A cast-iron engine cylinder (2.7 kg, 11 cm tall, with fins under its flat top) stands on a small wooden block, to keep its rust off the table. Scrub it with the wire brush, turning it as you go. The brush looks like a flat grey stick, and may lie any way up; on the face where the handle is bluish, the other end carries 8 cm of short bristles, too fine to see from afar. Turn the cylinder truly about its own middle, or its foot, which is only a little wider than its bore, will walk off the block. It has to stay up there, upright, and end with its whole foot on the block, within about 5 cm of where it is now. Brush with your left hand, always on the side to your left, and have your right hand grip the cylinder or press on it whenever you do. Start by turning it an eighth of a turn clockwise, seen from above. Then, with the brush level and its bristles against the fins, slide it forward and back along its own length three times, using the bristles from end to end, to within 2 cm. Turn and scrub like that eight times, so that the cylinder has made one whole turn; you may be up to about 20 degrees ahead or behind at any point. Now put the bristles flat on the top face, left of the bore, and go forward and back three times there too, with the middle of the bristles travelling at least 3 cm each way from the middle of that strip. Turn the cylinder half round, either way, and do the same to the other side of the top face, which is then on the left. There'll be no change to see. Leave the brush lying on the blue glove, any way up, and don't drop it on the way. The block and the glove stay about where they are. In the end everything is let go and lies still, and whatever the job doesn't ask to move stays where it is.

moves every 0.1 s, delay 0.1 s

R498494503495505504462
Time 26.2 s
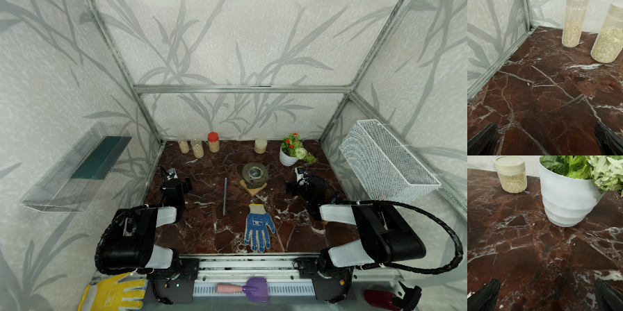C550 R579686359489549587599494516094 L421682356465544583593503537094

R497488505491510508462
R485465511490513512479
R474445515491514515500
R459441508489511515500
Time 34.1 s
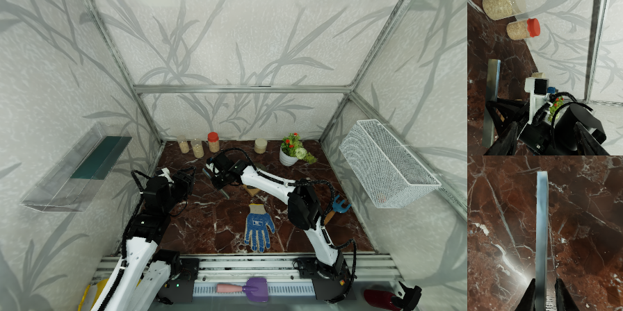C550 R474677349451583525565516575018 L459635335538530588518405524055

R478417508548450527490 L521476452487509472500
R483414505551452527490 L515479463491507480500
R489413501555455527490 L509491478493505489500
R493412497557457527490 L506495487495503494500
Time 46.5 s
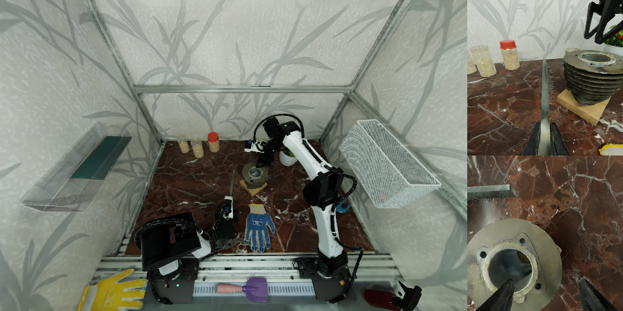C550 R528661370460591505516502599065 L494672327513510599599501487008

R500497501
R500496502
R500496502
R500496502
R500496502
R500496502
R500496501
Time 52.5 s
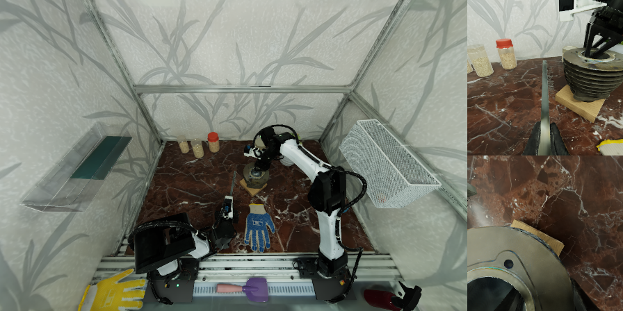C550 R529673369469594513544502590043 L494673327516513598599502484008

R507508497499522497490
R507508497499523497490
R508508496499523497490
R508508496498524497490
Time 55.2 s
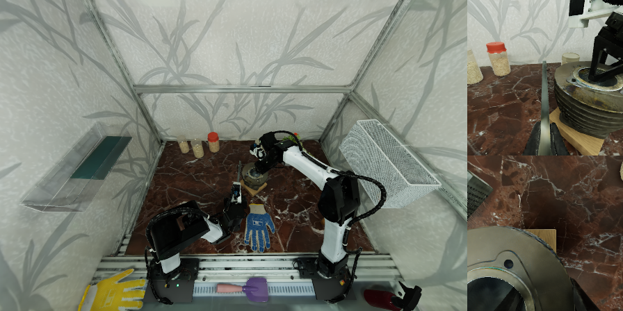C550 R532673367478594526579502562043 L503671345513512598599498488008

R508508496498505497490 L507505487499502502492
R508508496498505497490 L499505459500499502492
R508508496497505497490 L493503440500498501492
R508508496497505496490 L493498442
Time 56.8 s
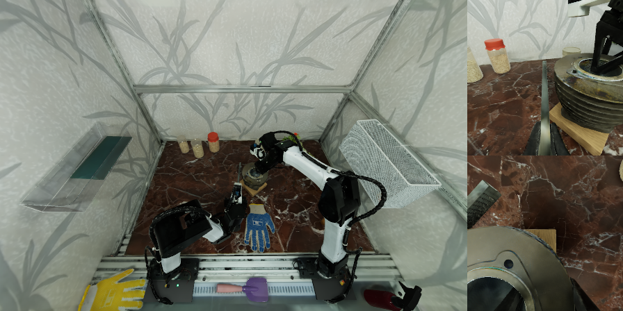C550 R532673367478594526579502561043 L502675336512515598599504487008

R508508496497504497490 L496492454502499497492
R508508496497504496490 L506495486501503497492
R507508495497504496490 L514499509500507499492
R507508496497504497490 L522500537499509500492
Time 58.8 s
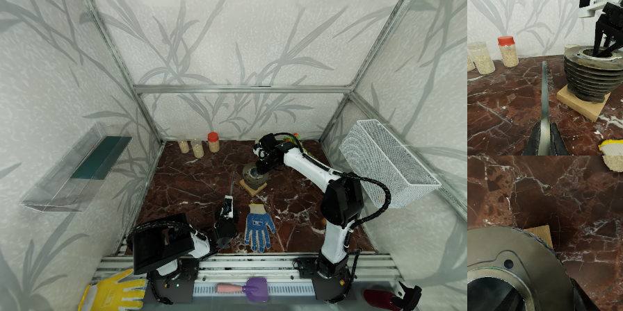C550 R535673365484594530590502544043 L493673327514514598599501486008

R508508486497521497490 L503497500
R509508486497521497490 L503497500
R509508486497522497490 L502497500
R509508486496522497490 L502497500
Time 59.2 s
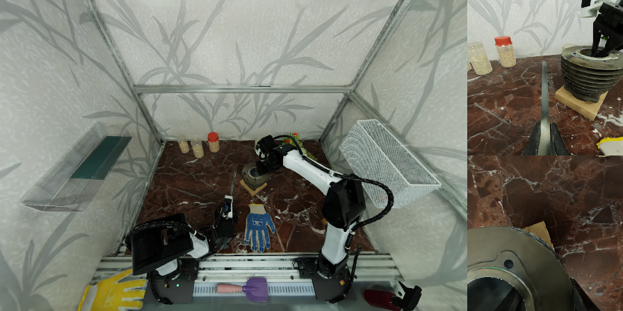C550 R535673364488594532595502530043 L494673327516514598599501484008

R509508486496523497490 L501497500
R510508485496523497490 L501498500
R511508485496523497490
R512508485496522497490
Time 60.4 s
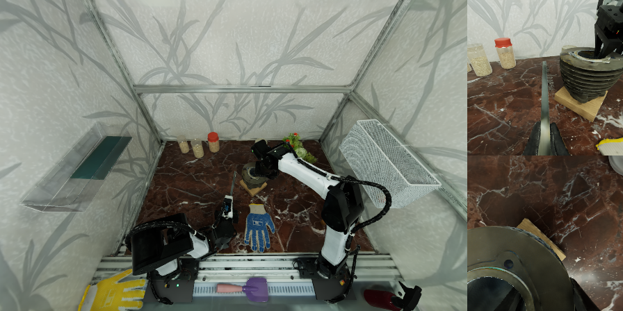C550 R536673359503594535599502486043 L494672327516513598599501483008

R506508489495503496490
R506508489495503496490
R506507490495502497490
R506507490495502497490
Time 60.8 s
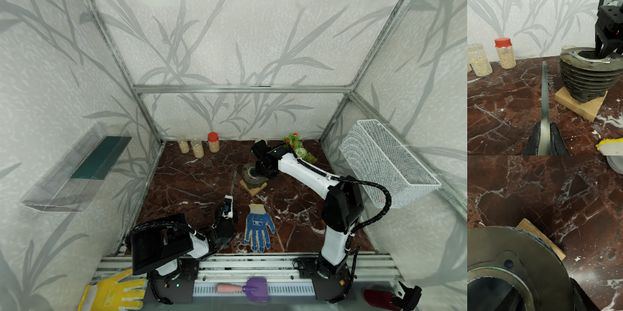C550 R536673359503594535599502484043 L494672327516513598599501483008

R505507491495501497490
R506507490495501497490 L507500500501500499492
R506507490495501497490 L514500500503501499492
R506507490495501497490 L524500498
R506507490495501497490 L529502495
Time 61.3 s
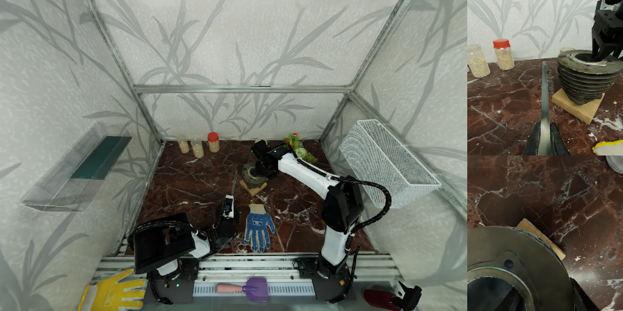C550 R536673359504594535599502484043 L498672327518512598598500482008

R506507490495501497490 L523500507
R506507490495501497490 L519500519500502501492
R506507490495501497490 L521503539499506502492
R506507490495500497490 L526506554498510503492
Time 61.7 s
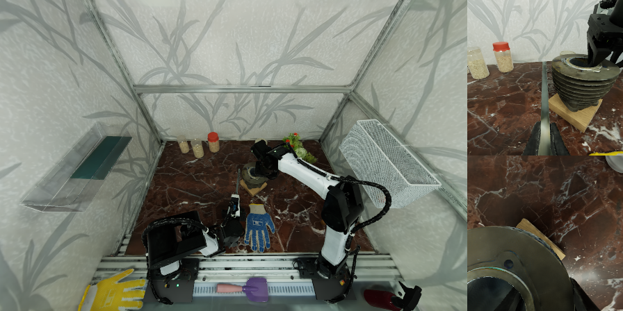C550 R536673359504594535599502483043 L501671330513509599599499487008

R506507490495500497490 L524511552498510504492
R505507490495500497490 L520514542497509505492
R505507490495500497490 L511513510498506505492
R505507490495500497490 L504510486498503503492
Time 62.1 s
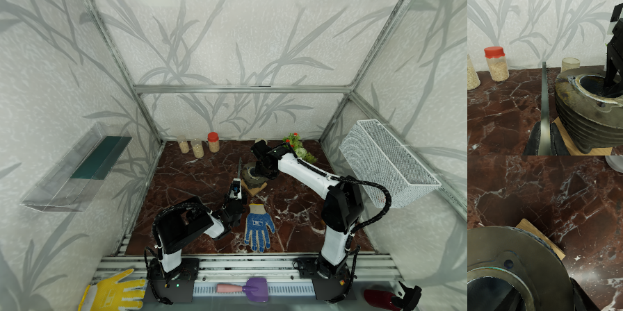C550 R537673359504594535598502483043 L503670347513509599599497487008

R505507490495500497490 L497509459499500502492
R505507490495500497490 L491507440499498501492
R505507490495500497490 L492501442500499500492
R505507490495500497490 L494496453
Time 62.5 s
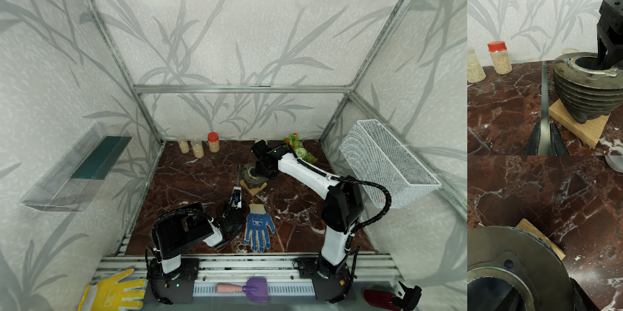C550 R537673359504594535598502482043 L502673335512511599599503487008

R505507490495500497490 L503497485500503498492
R505507490495500497490 L511500509499507499492
R505507490495500497490 L518503536499509500492
R505507490495500497490 L525504554499511501492
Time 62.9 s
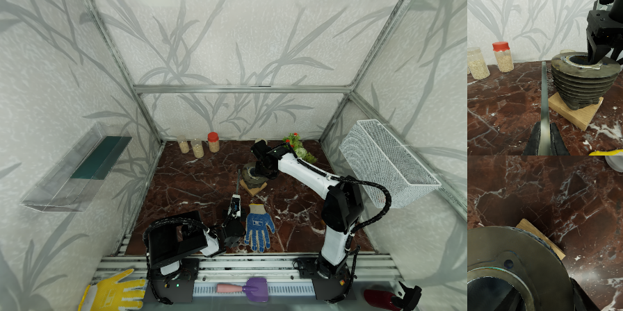C550 R537673359504594535598503482043 L501672330513510599599501487008

R505507490495499496490 L524506554499509502492
R505507490495499496490 L520509543498508503492
R505507490495499496490 L510509510498505503492
R505507490495499497490 L503509486498502502492
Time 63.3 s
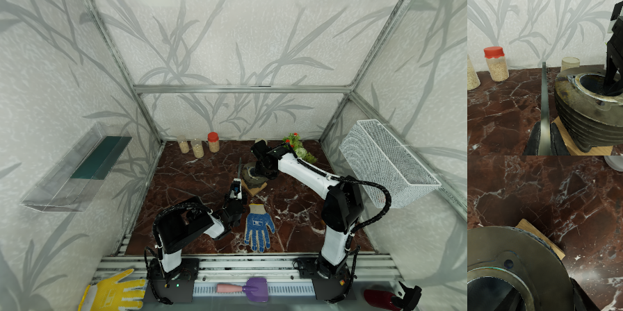C550 R537673359504594535598503481043 L503670348513509599599498487008

R505507491495498497490 L496509459498500502492
R505507490495498496490 L490507440499498501492
R505507490495498496490 L491501442
R505507491495499497490 L494498453501499498492
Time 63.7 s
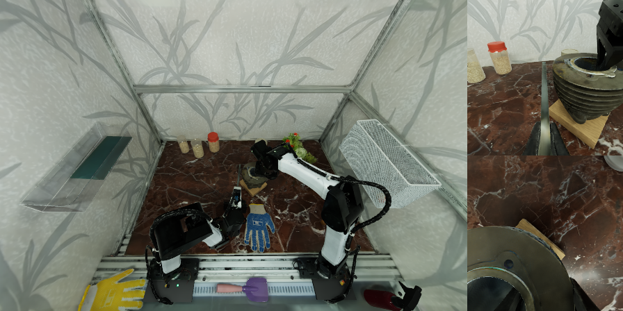C550 R537673359504594535598503481043 L501673332513511599599503487008

R505507491495499497490 L503498486500503498492
R505507490495498496490 L511499509500507498492
R505507490495498497490 L518501537499509499492
R505507490495498497490 L525502554499510500492
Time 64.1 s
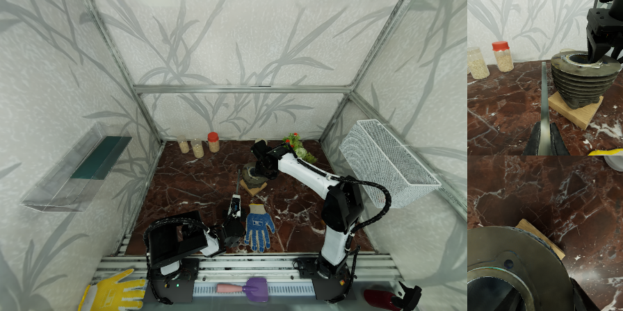C550 R537673359504594535598503481043 L501672330513510599599501487008

R505507490495498497490 L523506553499509502492
R505507490495498496490 L519510542498508503492
R505507491495498496490 L510511510498505503492
R505507490495498497490 L503509486498502503492
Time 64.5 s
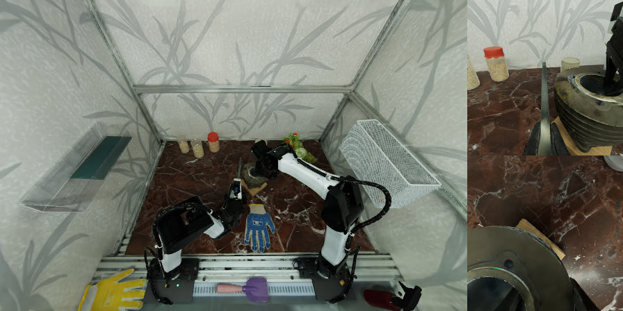C550 R537673359504594535598503481043 L503670348513509599599498487008

R505507491495498497490 L496509459498500502492
R505507491495498497490 L490507440499498501492
R505507490495498497490 L491502442500499500492
R505507490495498497490 L493498454
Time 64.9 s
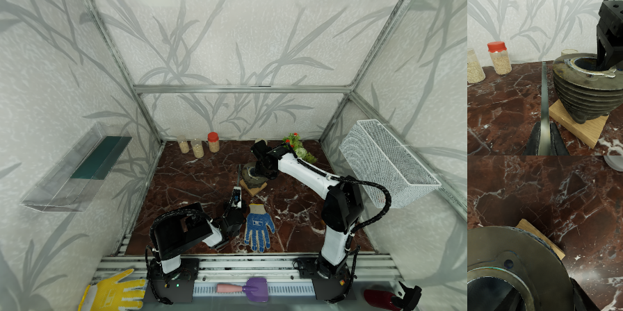C550 R537673359504594535598503481043 L501673332513511599599503487008

R504507489495503497490 L488498476500501498492
R504507487495508497490 L480500490500504498492
R503507485495513497490 L478501502499504499492
R503507484495517497490 L480501508
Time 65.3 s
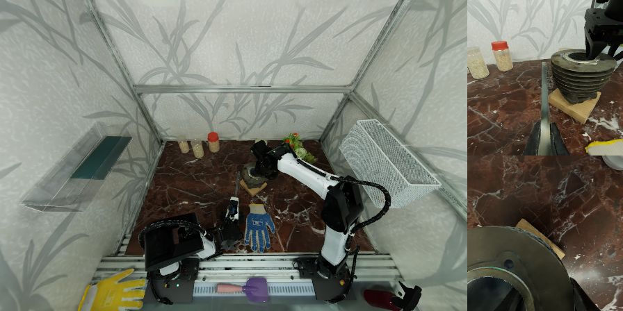C550 R537673358506594534597502476043 L497672326515511598599502484008

R501507483495518497490 L489500506
R500507483495517498490 L494500499
R499507483496517498490 L497502497
R499507485496517498490 L497502498
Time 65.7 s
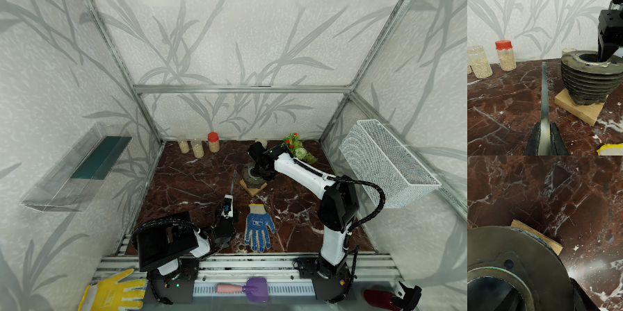C550 R536673356512594532591502460043 L494672327516511598599500484008

R499506485496518498490 L498502498
R499506486496518498490 L498502499
R499506486496518498490 L498502499
R499506487496518498490 L498502499
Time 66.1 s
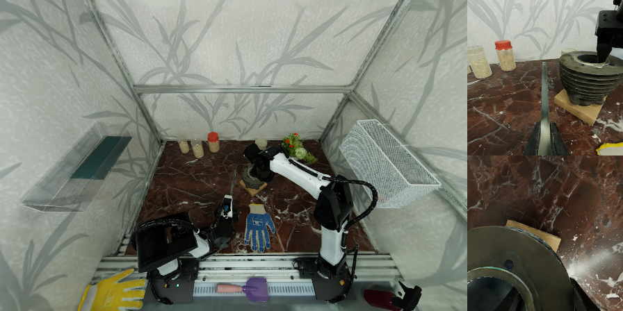C550 R535673354517594530584502446043 L494672327517511598599500483008

R500506488496518499490 L498502499
R500506488496518499490 L498501499
R501506488496518499490
R501506488496519499490
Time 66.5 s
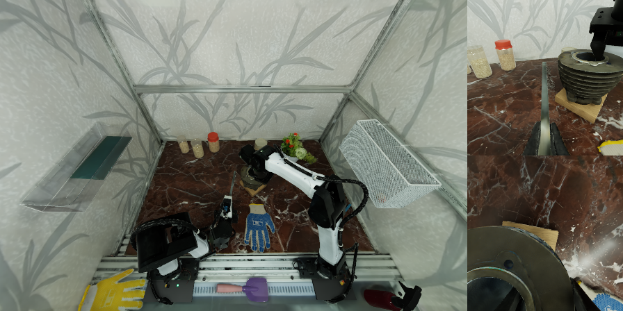C550 R533673352522594526573502432043 L493672327517511598599501483008

R501506488496520499490
R500505488496521499490
R502505489496516499490
R504505491496511499490
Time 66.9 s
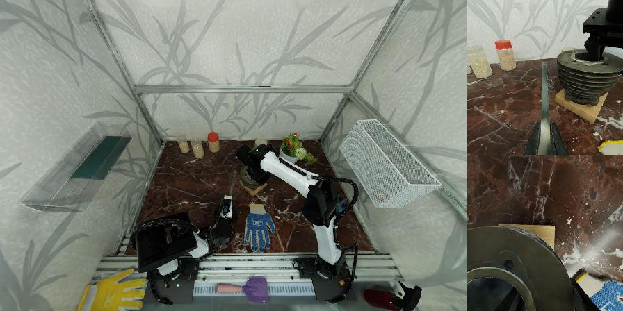C550 R532673351525594523563502423043 L493672327517511598599501483008

R505505492496507499490
R504505492496505499490
R504505492496504499490
R504505492495504499490
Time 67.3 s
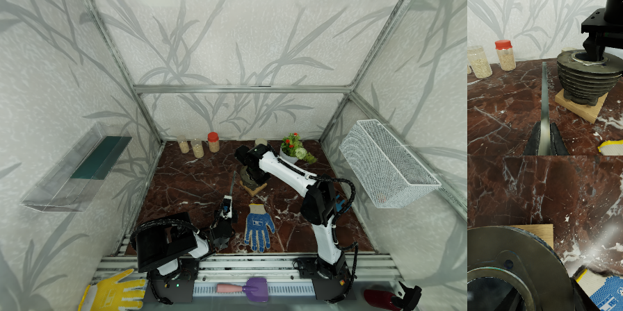C550 R532673350526594522560502420043 L493672327517511598599501483008

R504505493495504499490
R504505493495503499490
R504505492496503499490
R504505492496503499490
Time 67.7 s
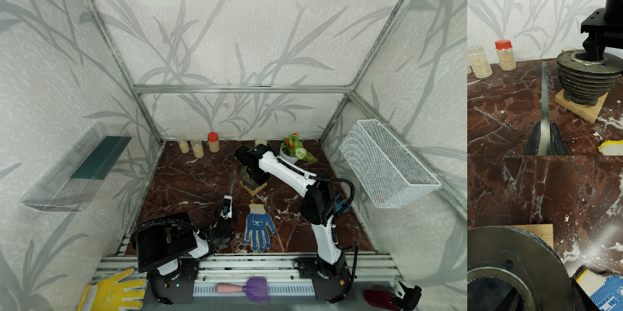C550 R531673350526594522559502419043 L493672327517511598599501483008

R502499496498501498532
R502493500501499498532
R502493500501499498529
R500487504503498500500
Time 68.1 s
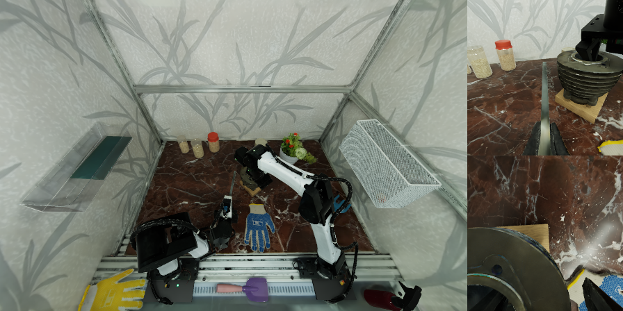C550 R532675349529594518558498418073 L493672327517511598599501483008

R502481508505488500500
R504477512506477499500
R506478517506465499500
R507477519506456500500
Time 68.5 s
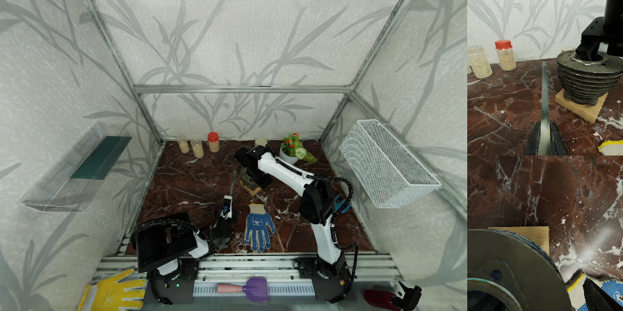C550 R534675350528593522566498425074 L493672327517511598599501483008

R505477522505447501500
R501477526505441501500
R496478528505435501500
R493478530505432501500
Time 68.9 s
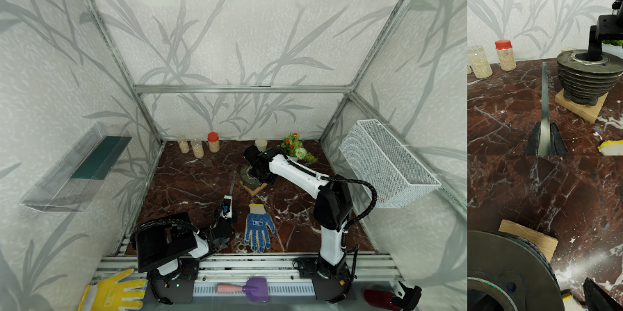C550 R537675355516594531590499456074 L493672327517511598599501483008

R487478530506428502500
R486477529507426501500
R483477525508426501500
R478477523508426502500
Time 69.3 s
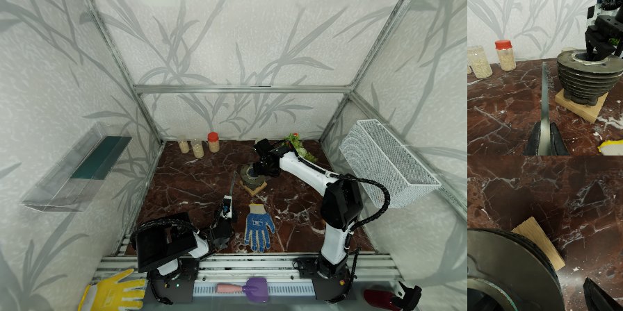C550 R536675362493595531599502515074 L493672327517511598599501483008

R477478520508428501500
R475481518508430502500
R473482512508434503500
R474481507508438504500
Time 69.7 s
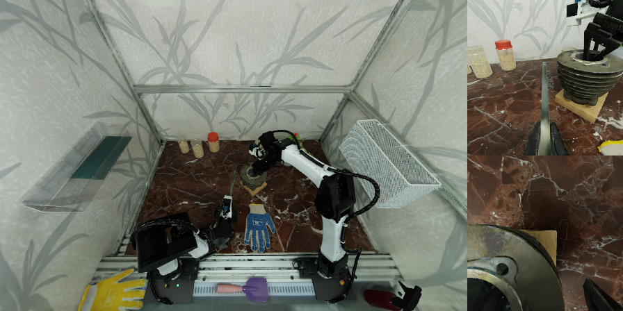C550 R531674368475595521572504569074 L493672327517511598599501483008

R477484504506445503500
R480488501505450501500
R486491498505464500500
R493493495504476500500
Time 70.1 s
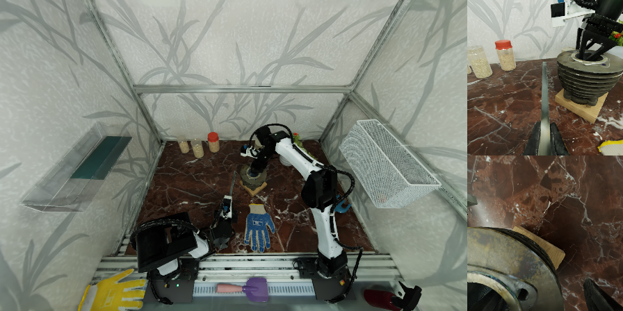C550 R524675371468594506529504596074 L493672327517511598599501483008

R498491495504485500500
R500490498504490500500
R500490500504492500500
R500490501504493500500
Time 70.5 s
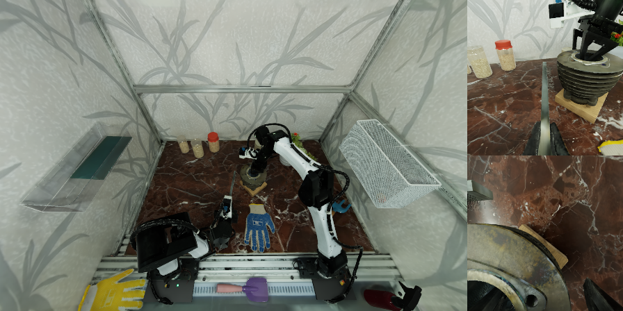C550 R524675370467594504522504597074 L493672327517511598599501483008

R500490502504494500500
R500490502505494501500
R500491503504495501500
R500492503504497501500
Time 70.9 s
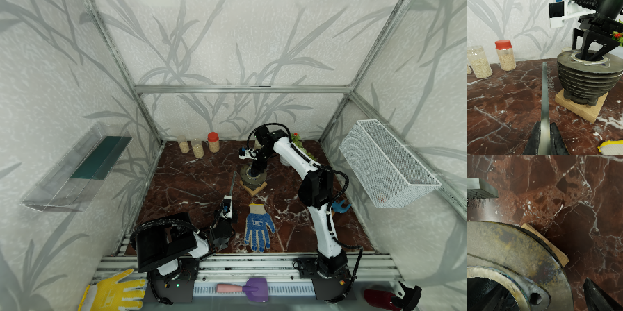C550 R523675370467594503518503598074 L493672327517511598599501483008

R499492503504498501500
R499493503503499501500
R500493502
R500493502
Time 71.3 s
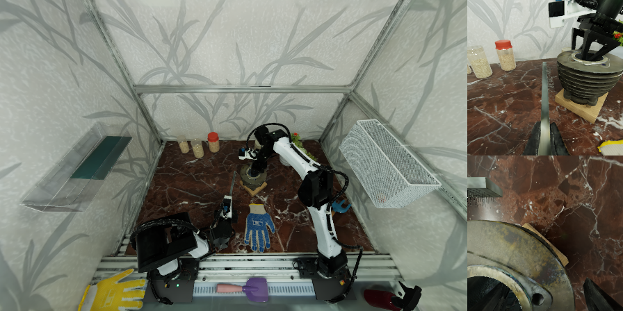C550 R523674370467594503516503599074 L493672327517511598599501483008

R500494502
R500494501
R500494502
R500494502
R500495501
R499495501
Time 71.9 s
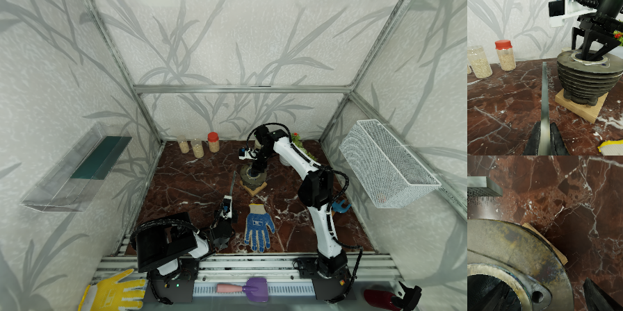C550 R523674370467594504515502599074 L493672327517511598599501483008

R499496501
R499498501
hold
R499500501500501501460
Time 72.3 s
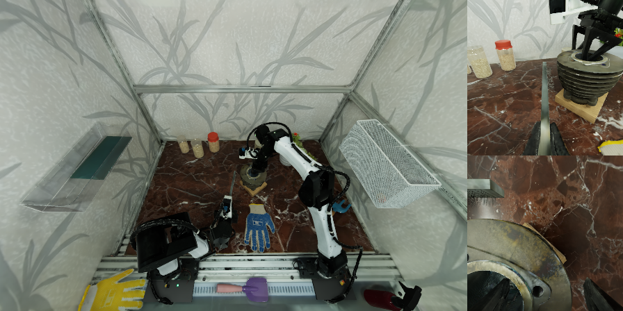C550 R524673370467594505516501599074 L493672327517511598599501483008

R499500501500501501460
R499501501500501500460
R503502503501500498460
R503503503501499498460
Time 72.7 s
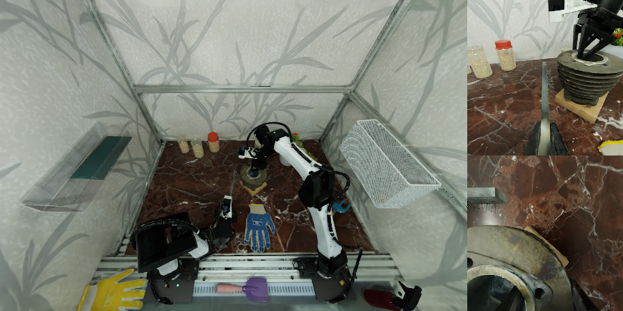C550 R522672369465594504517502599043 L493672327517511598599501483008

R503502503501499498460
R504506502 L507500497
R505509502500499497490 L514500494
R505509501500499497490 L524500492
R505509501500499497490 L530501492
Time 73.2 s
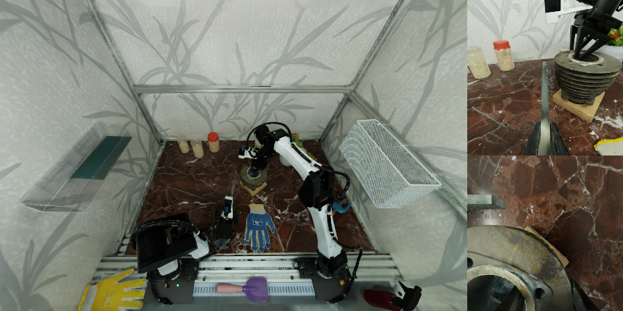C550 R522672369465594504517502599043 L496671326518511598598500482008

R505509501500499497490 L524504507500498501492
R505509501500499497490 L524504519500503501492
R505509501500499497490 L526505540499508501492
R505509501500499497490 L531504554499512501492
